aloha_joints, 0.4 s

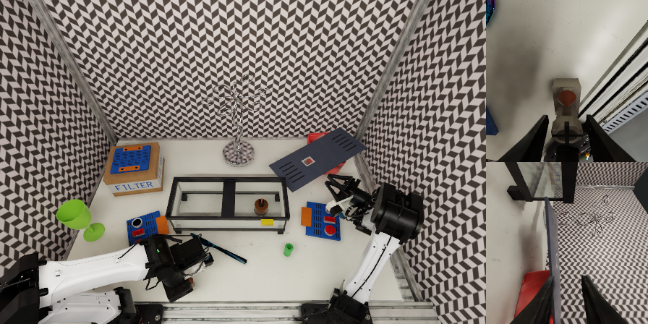R joints -30 126 47 85 -80 -85, 413 -350 123, 64 77 1, -2 1 100, 39. L joints -62 69 39 -59 -1 -1, 81 156 60, 0 0 -100, -87 -49 0, 51. Camera -119 -37 889, 63 0 -78, 0 -100 -1
[-1.079, 1.211, 0.675, -1.030, -0.015, -0.017, 0.53, -0.516, 2.191, 0.812, 1.492, -1.397, -1.486, 0.41]

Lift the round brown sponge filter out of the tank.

[-1.077, 1.190, 0.733, -1.124, -0.012, -0.015, 0.53, -0.483, 2.041, 0.716, 1.224, -1.332, -1.486, 0.72]
